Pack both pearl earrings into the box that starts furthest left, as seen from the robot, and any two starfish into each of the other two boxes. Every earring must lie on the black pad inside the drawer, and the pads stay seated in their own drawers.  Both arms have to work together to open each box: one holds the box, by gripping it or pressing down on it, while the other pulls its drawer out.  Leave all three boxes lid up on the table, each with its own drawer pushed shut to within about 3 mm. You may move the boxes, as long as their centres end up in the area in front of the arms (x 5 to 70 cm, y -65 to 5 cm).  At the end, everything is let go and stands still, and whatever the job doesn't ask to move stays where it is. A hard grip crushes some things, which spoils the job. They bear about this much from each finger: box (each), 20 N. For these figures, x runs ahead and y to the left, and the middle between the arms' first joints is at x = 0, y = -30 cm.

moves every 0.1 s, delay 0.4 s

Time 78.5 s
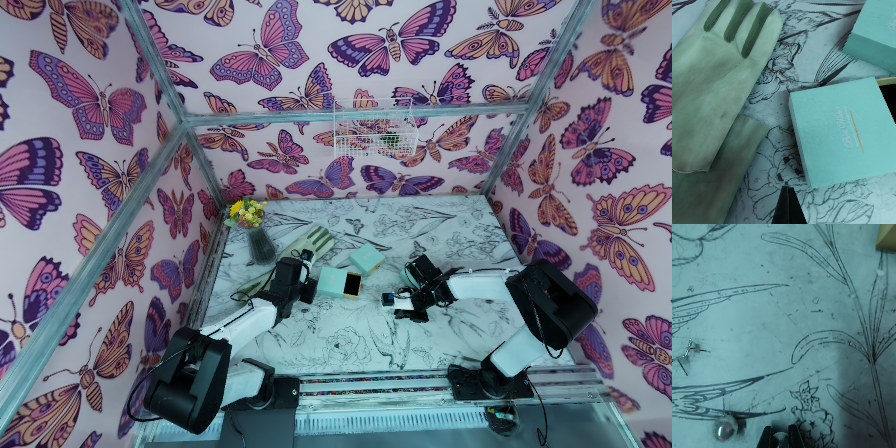C549 R542715339449586495494502600012 L474703366526573563593497465000

R498477504502500502500
R494478508504500504500
R493481508504500505500
R493483508504500505500
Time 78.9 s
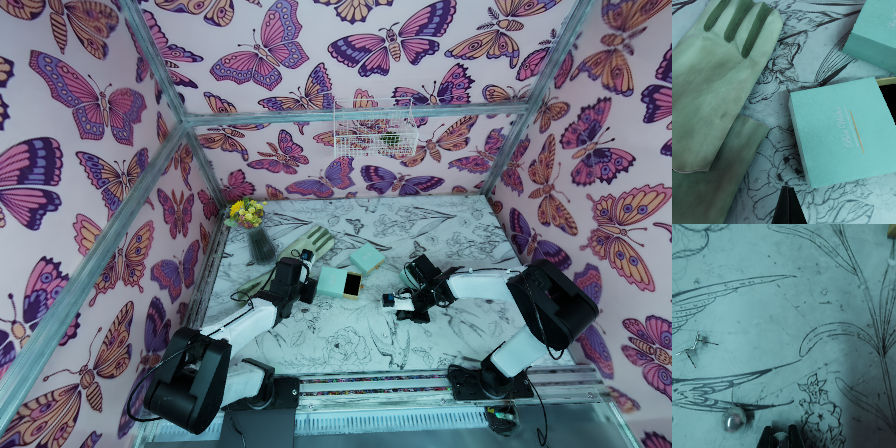C549 R545715337454588492494506600012 L474703366526573563593497465000

R492483509504500506500
R491482509505500506500
R492484508504500505500
R494490505502500504500
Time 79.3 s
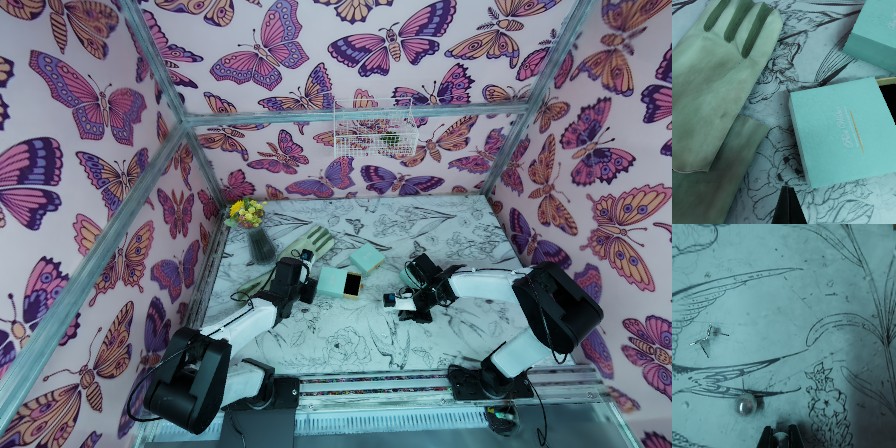C549 R545714337454589492494506600012 L474703366526573563593497465000

R496496501
R498500499
hold
hold
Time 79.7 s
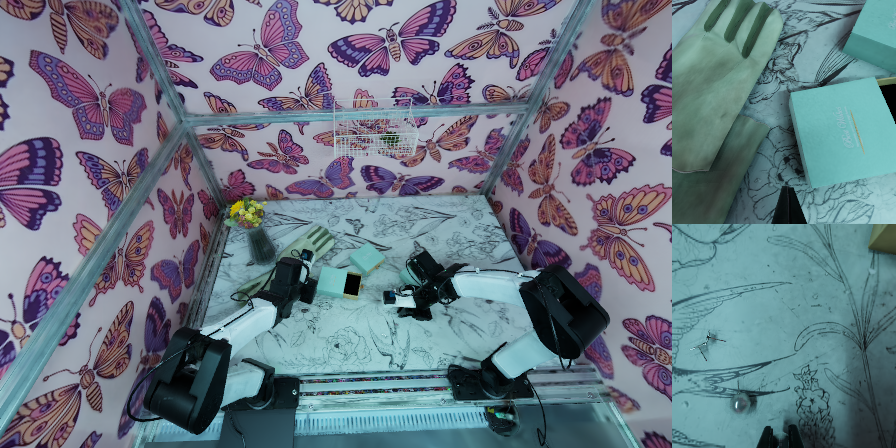C549 R543710339451587495494502600012 L474703366526573563594497465000

hold
hold
hold
R496497503499503499500
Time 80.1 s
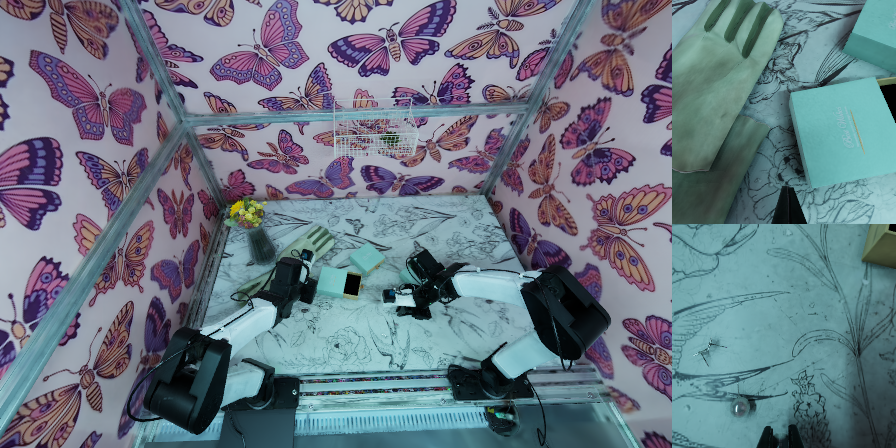C549 R543709339450587495494503600012 L474703366526573563594497465000

R491493507498505499500
R474486520498511498500
R459482530498515497500
R447483539498518496500
R444486543498520496500
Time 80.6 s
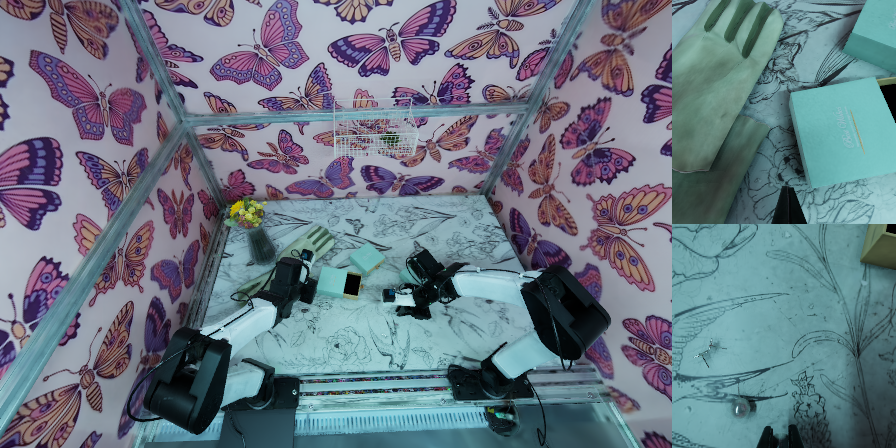C549 R542708340450586495496503600012 L474703366526573563594497465000

R444494545499520496500
R445500545500520497500
R462510530501512497500
R477518516502504497500
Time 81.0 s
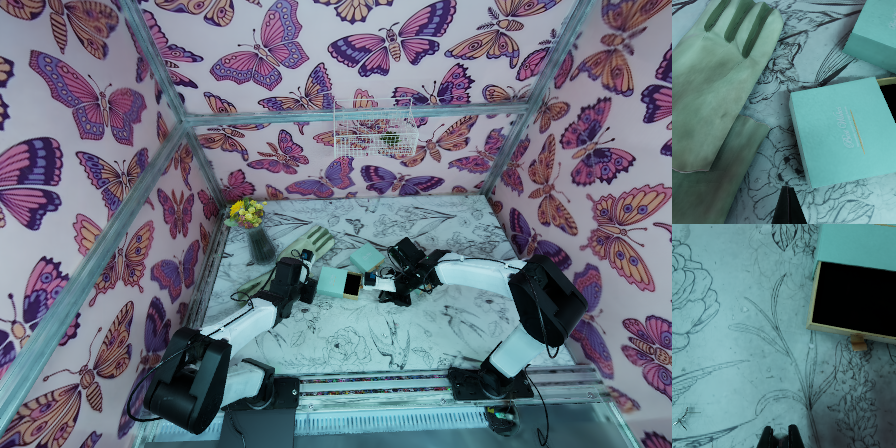C549 R524701351449586500507504600012 L474703366526573563594497465000

R493516506502501497500
R497510506503500498500
R497503507504500499500
R496501507504500500500
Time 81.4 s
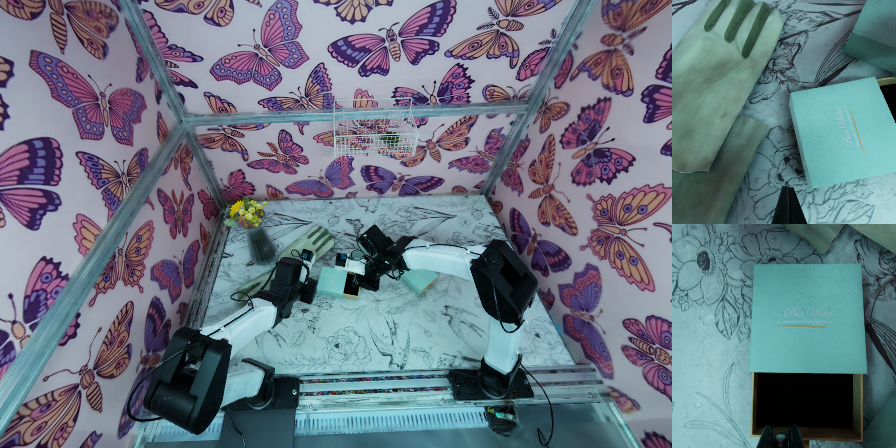C549 R508702361450587505519505598012 L474703366526573563594497465000

R497501507504500500500
R497501507504500500500
R497501506503500499500
R498501504
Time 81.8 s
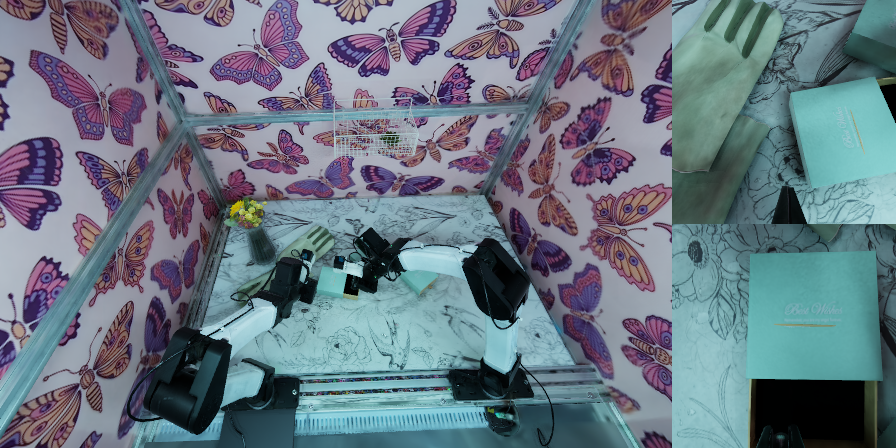C549 R508704360451587504519506598012 L474703366526573563594497465000

R498501502
hold
hold
hold
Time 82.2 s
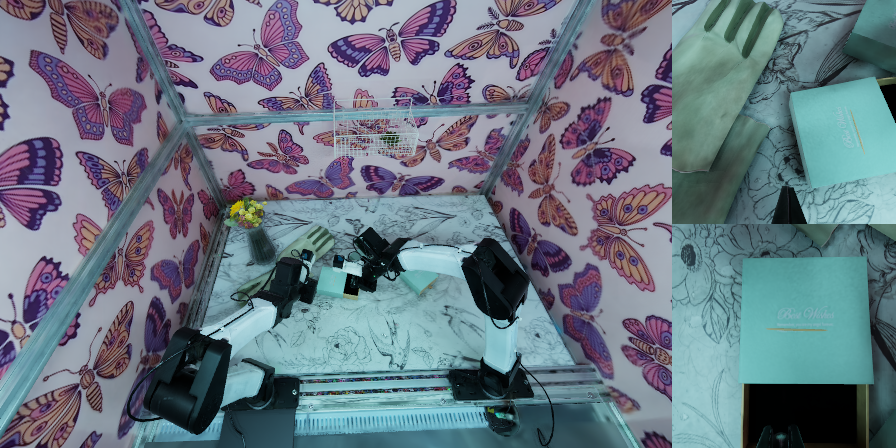C549 R507704362451587507519503598012 L474703366526573563594497465000

hold
hold
R497503500501500501500
R494506501
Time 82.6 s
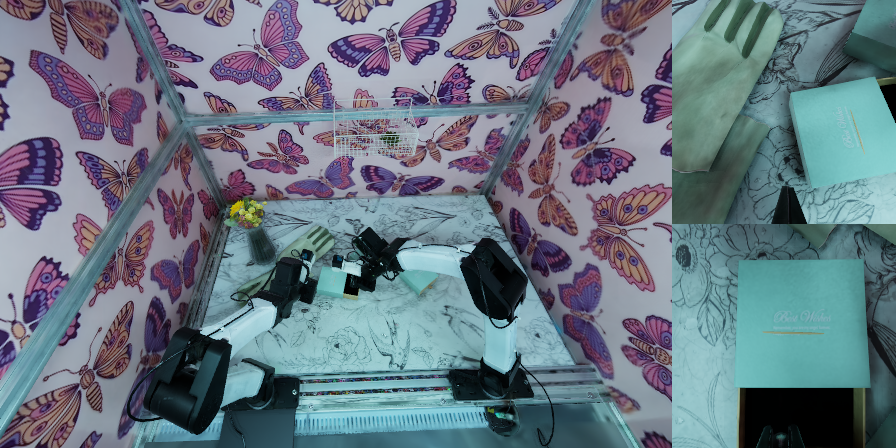C549 R507704362451587507519502598012 L474703366526573563594497465000

R493510502502500502500
R494514502
R499516500500501500500
R504518496498501498500
R506515494497501498500
R506511494
R505508495 L502500509502501499500
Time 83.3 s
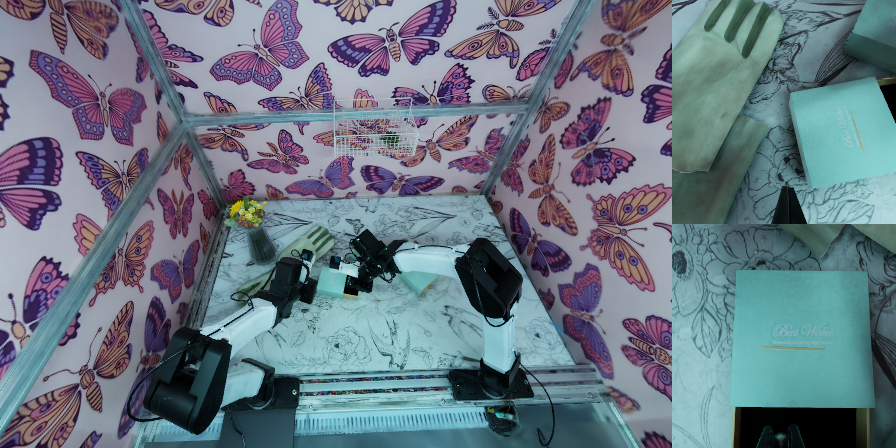C549 R504706363450586509518500598012 L474703366526573563594497465000

R505507496 L504501519504502498500
R505507495498501499516 L505509535505503498500
R504506496498501499516 L506515547505503498500
R505497496498501499511 L511511544506501497500
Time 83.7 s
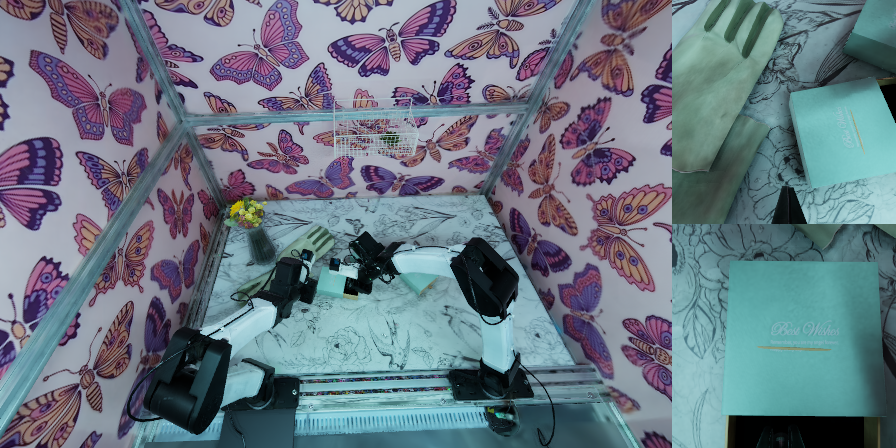C549 R505708363450586508518501598012 L474703366526572564594497465000

R505489495497501498500 L515503536508499496500
R507476493497500498500 L518504517505500497500
R509462492497500498500 L517512503500501499500
R516459487501498501500 L513510500
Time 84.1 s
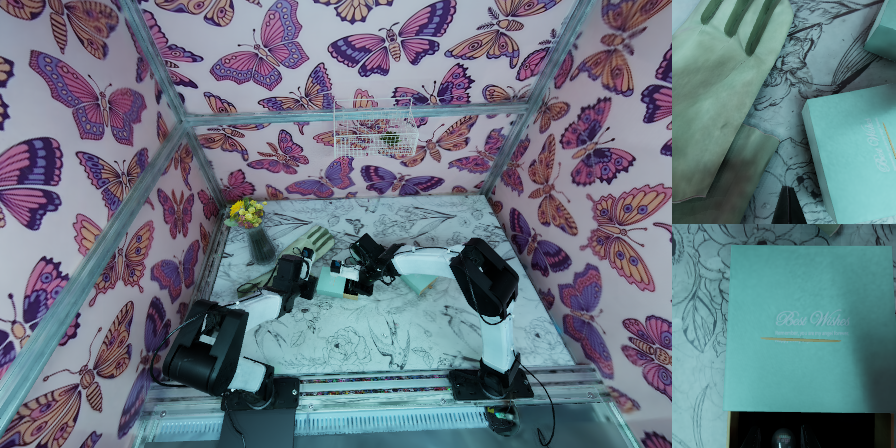C549 R506710362451587507518502598027 L473712374525574562594497465000

R523459482504497505500 L506506501
R538475470505495506500 L502502503
R547491461505493505500 L501502504
R553504459504493505500 L501502503
